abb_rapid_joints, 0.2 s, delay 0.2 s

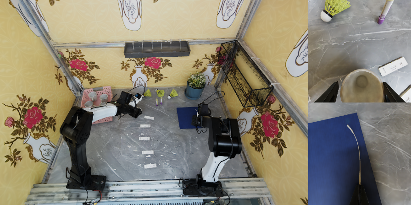R joints -3 104 50 -3 3 5, 405 -340 18, 54 -10 -83, -16 -99 2, 1. L joints -24 114 73 -12 6 9, 448 84 66, 50 -35 -79, -57 -82 0, 68. Camera -141 -87 878, 63 5 -77, 5 -100 -3
T_ROB_R: MoveAbsJ [-3.4,104.4,49.8,-2.9,3.3,5.0], vmax, fine, tool0;
T_ROB_R: g_MoveTo 0.8;
T_ROB_L: MoveAbsJ [-23.8,114.0,73.3,-12.3,6.5,8.8], vmax, fine, tool0;
T_ROB_L: g_MoveTo 68.2;

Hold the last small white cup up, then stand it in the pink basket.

T_ROB_R: MoveAbsJ [5.8,89.4,55.9,-21.6,12.4,-16.9], vmax, fine, tool0;
T_ROB_R: g_MoveTo 0.0;
T_ROB_L: MoveAbsJ [-24.1,114.8,73.5,-12.1,6.5,8.7], vmax, fine, tool0;
T_ROB_L: g_MoveTo 58.3;
